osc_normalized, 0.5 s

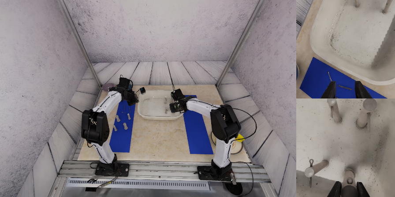R 422 -98 76, 46 13 -88, 27 -96 0, 19. L 429 184 169, 45 -38 -80, -86 -41 -29, 25. Camera -157 50 862, 65 6 -76, 4 -100 -4

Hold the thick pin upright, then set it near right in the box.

[0.000, 0.000, -0.087, 0.001, -0.001, 0.000, 0.81, 0.122, 0.171, -0.157, 0.084, 0.261, 0.338, 0.46]
